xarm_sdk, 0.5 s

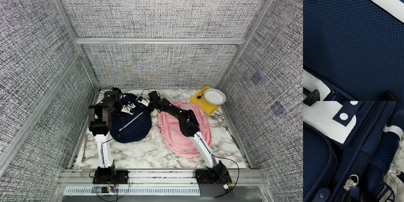R 512 124 28, 36 61 -70, 92 -37 14, 11. L 432 284 45, 6 -17 -98, -97 23 -10, 76. Camera -127 65 886, 64 0 -77, 0 -100 0
right.set_servo_cartesian([512.1, 123.6, 28.5, 168.6, -44.3, 75.8])
right.set_gripper_position(106)
left.set_servo_cartesian([432.3, 284.4, 44.7, -174.0, -8.9, -104.3])
left.set_gripper_position(705)

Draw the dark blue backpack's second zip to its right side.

right.set_servo_cartesian([539.1, 141.8, 52.6, 164.5, -51.5, 74.9])
right.set_gripper_position(0)
left.set_servo_cartesian([419.1, 277.2, 22.3, -177.3, -12.0, -104.8])
left.set_gripper_position(707)
